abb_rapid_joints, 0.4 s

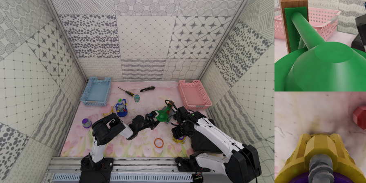R joints 23 69 48 -68 1 6, 163 -237 90, 0 0 -100, 29 -96 0, 81. L joints -54 113 40 67 9 3, 271 -102 125, 46 -89 -9, -89 -46 -1, 40. Camera -112 59 886, 63 0 -77, 1 -100 1
T_ROB_R: MoveAbsJ [23.0,69.4,47.8,-68.1,0.5,5.6], vmax, fine, tool0;
T_ROB_R: g_MoveTo 81.4;
T_ROB_L: MoveAbsJ [-53.7,112.9,39.9,67.3,9.4,3.0], vmax, fine, tool0;
T_ROB_L: g_MoveTo 40.5;

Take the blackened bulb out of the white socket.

T_ROB_R: MoveAbsJ [23.0,69.4,47.8,-67.9,0.5,5.4], vmax, fine, tool0;
T_ROB_R: g_MoveTo 69.6;
T_ROB_L: MoveAbsJ [-54.4,115.0,40.6,68.8,9.2,2.8], vmax, fine, tool0;
T_ROB_L: g_MoveTo 28.4;
